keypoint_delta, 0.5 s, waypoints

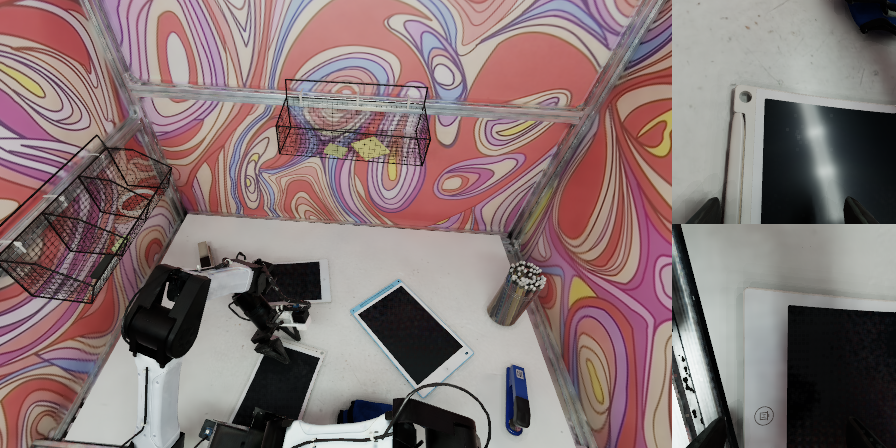R -150 824 174, -30 89 33, 29 -25 93, 68. L -100 827 375, 59 70 -40, -28 -29 -92, 66. Camera 856, 1 71 70, 100 -2 0

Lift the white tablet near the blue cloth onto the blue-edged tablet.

R500500500496500497501499505 L501500503499502498503500507
